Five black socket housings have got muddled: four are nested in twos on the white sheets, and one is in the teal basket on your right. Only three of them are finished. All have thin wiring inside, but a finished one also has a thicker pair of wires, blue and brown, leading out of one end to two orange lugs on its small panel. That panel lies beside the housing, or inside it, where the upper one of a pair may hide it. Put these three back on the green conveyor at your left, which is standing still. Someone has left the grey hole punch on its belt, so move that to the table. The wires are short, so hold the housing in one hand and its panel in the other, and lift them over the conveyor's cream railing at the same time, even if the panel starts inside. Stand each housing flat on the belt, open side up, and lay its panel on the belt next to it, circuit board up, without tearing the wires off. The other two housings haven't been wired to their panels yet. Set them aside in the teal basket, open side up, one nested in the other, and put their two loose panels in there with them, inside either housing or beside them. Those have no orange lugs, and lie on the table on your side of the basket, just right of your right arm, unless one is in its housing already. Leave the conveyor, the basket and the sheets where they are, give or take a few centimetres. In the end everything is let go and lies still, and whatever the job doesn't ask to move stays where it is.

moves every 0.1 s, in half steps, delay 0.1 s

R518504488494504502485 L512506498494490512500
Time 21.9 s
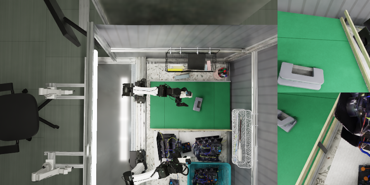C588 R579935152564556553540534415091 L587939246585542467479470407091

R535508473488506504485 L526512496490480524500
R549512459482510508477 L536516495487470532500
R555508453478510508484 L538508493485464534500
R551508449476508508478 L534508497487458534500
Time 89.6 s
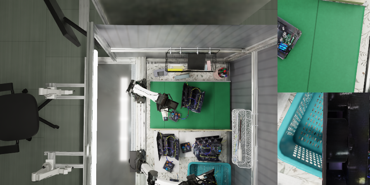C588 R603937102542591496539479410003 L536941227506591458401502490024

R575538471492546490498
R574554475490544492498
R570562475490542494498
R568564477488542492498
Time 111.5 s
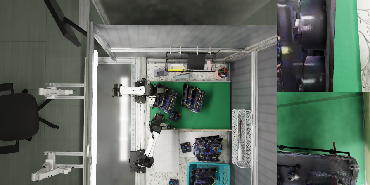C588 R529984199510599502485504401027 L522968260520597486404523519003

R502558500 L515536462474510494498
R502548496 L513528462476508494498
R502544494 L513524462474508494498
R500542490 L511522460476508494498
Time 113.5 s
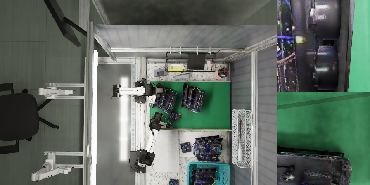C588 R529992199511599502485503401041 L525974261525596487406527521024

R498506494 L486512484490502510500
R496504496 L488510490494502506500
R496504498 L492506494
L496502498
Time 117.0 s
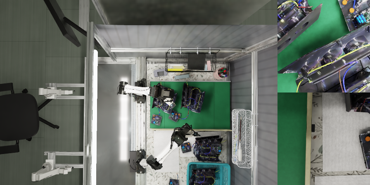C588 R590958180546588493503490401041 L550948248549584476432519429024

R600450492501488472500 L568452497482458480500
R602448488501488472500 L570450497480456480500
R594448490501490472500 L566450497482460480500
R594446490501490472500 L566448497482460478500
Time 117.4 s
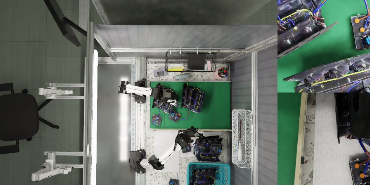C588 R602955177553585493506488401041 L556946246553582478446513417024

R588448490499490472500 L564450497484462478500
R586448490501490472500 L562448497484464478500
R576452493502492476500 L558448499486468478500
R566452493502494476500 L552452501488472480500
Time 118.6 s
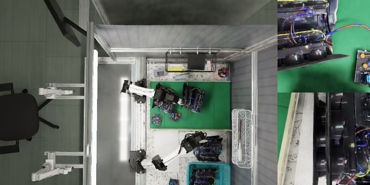C588 R618951171562578492511481403041 L565943244561577482470501405024

R536460503506498482500 L534460501498490482500
R532460505508500484500 L532460501498492482500
R530462503508500484500 L530460501500494482500
R528462503508500484500 L528460501500494482500
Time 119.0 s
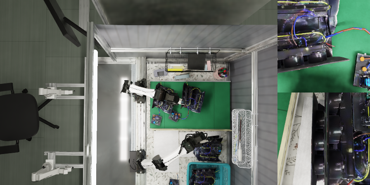C588 R619950171563577492512481403041 L566941244563576483472501404024

R528464503508500486500 L524466502500494484500
R524466502506500486500 L516480502500496490500
R518474502506500490500 L510492502
R508490502 L504498502
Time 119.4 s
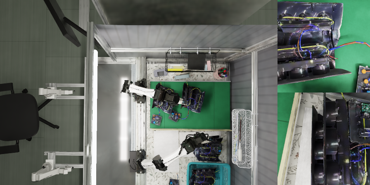C588 R622946172567574494510483402041 L569938244567572484474502403024

R502496502
hold
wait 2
R526502502500500498500
R552506503
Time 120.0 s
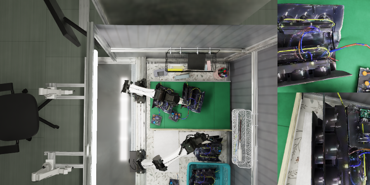C588 R625944172570572495510484402041 L569938244567572484474503403024

R574522501498498498500
R576542497494496502500
R562554497494494504500
R536542501496494506500
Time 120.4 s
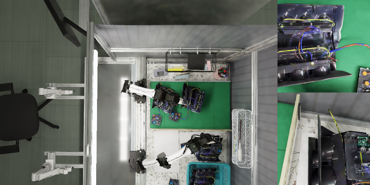C588 R637946171572569494508483402041 L569938244567572484474503403024

R514544504496494506500
R506540506498494504500
R504546504500494504500
R504538502
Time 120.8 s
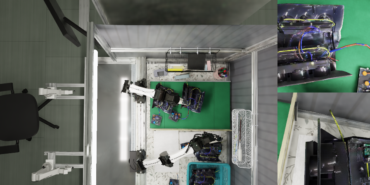C588 R639955171570571492510480403041 L569938244567572484474503403024

R504516502
R502498502506498494500
R498496502506498496500
R494492502506498496500
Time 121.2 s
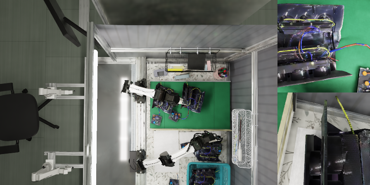C588 R640962171569572492511479403041 L569938244567572484474503403024

R496482500506498494500
R494488498506498496500
R494488498506498498500
R492486498
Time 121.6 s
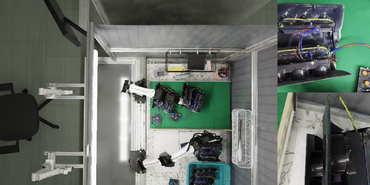C588 R641962171570571493511480403041 L569938244567572484474503403024

R492488498
R492488498
R490488498
R490488498
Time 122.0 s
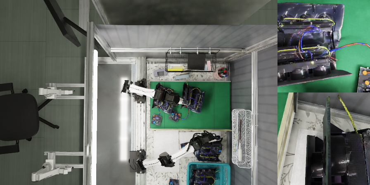C588 R641962171571570494511481402041 L569938244567572484474503403024

R492488498
R494488498
R494492500
R494494500
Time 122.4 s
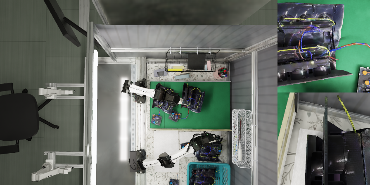C588 R640961171571570495511482402041 L569938244567572484474503403024

R496498500
hold
hold
hold
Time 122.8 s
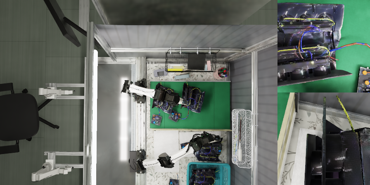C588 R640961170570571495511482402041 L569938244567572484474503403024

hold
hold
R500500502500500498460
R500500502500500498460
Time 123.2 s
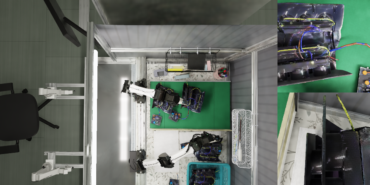C588 R639961171570571495512482402011 L569938244567572484474503403024

R502500500500500498482
R502498498
R502498498
R502498498
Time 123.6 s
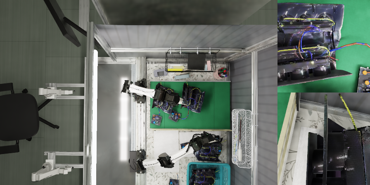C588 R639961171570571496512483402003 L569938244567572484474503403024

R504498498
R504498498
R504486500
R506474500
R506458498
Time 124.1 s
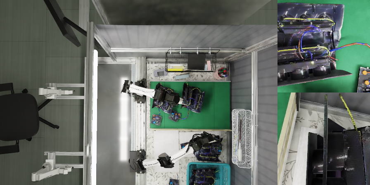C588 R639960170569572495512482402003 L569938244567572484474503403024

R508440500
R512438502
R508446502
R506470500
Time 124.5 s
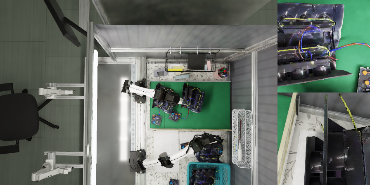C588 R639951170570571496512483402003 L569938244567572484474503403024

R506490500
R510500500
R512498502
R514488504500500494498
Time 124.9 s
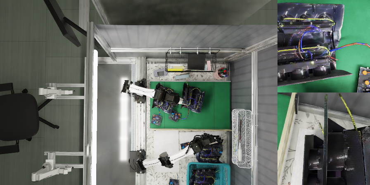C588 R638953170568573495512481403003 L569938244567572484474503403024

R516482506502500492498
R514482504502500492498
R510490502
R506496500
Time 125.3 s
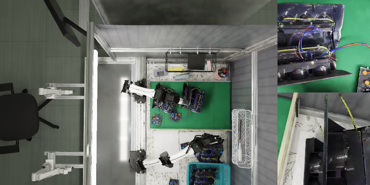C588 R639951170570572495512482402003 L569938244567572484474503403024

R506496502
R506496502
R506496500
R504496500
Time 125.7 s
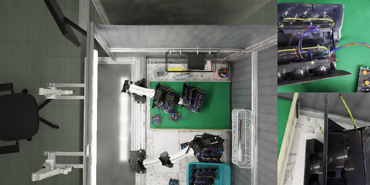C588 R639951171570571496512482402003 L569938244567572484474503403024

R502496500
R502496500
R502496498
R502496498
R500498498
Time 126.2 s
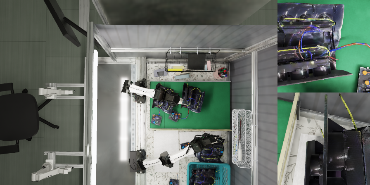C588 R640951171571571496512482402003 L569938244567572484474503403024

hold
R498504498
R498504498
R492482480498500500498
R487460460500498496498
R479436424500498494498
